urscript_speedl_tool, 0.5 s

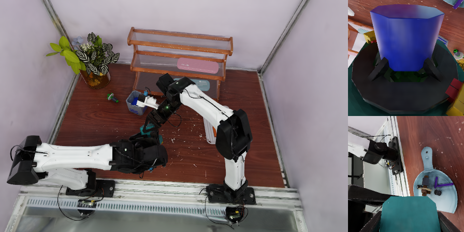R -88 690 354, -68 61 -41, 21 70 69, 58. L -86 692 328, 11 50 86, -96 28 -5, 58. Camera 883, 2 86 51, 100 -2 0

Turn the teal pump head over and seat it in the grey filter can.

speedl(in_tool([0.003, -0.001, 0.000, 0.00, 0.00, -0.01]), a=5) # right
rq_move(209) # right
speedl(in_tool([0.000, -0.001, 0.000, 0.02, 0.01, 0.01]), a=5) # left
rq_move(21) # left
